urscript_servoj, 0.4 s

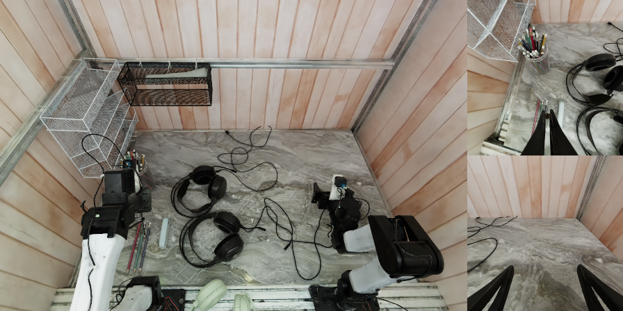R joints 0 91 11 68 3 -2, 364 -318 98, 97 -7 -21, -6 -100 3, 94. L joints 3 53 60 -56 -9 0, 256 344 231, 63 18 -75, 15 -98 -11, 7. Camera -108 55 889, 62 -1 -79, -1 -100 0
servoj([-0.0068, 1.5830, 0.1977, 1.1820, 0.0571, -0.0293]) # right
rq_move(0) # right
servoj([0.0481, 0.9249, 1.0408, -0.9727, -0.1503, -0.0065]) # left
rq_move(237) # left

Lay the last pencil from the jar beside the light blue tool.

servoj([0.2188, 0.9174, 0.9309, -1.0938, 0.0539, 0.1886]) # left
rq_move(249) # left
